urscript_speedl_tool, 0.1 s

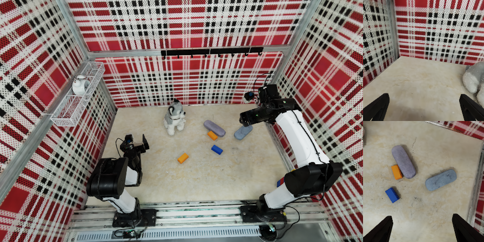R 327 602 520, -10 85 51, 95 -7 30, 77. L -277 733 497, -20 4 98, 98 -6 20, 95. Camera 881, -1 76 65, 100 2 0

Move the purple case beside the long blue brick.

speedl(in_tool([0.038, -0.036, 0.098, 0.15, 0.02, -0.20]), a=5) # right
rq_move(46) # right
speedl(in_tool([0.000, 0.000, 0.000, 0.00, 0.00, 0.00]), a=5) # left
rq_move(0) # left
